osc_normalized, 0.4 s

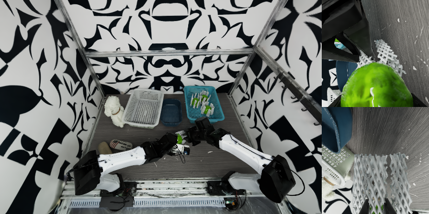R 260 -82 138, 34 57 -75, -80 -25 -55, 18. L 221 -20 160, 60 -51 -62, -66 13 -74, 68. Camera -127 63 907, 63 0 -78, -1 -100 0

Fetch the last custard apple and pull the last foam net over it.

[0.003, -0.004, 0.001, 0.000, 0.000, 0.000, 0.87, 0.001, 0.001, -0.001, -0.571, 0.513, 0.598, -0.27]
